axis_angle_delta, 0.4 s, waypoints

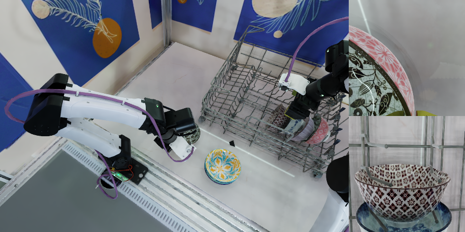R 444 -129 196, 21 29 -93, 97 3 23, 74. L 165 172 56, 31 -6 -95, -92 22 -32, 4. Camera -119 -10 707, 48 31 -82, 54 -84 -1

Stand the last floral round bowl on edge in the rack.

right position: -5.7 1.1 4.5; rotation: 0.94 -0.02 0.33 20.0; gripper: 7.5
left position: -0.4 -0.1 5.1; rotation: 0.67 0.56 0.49 0.3; gripper: 0.0
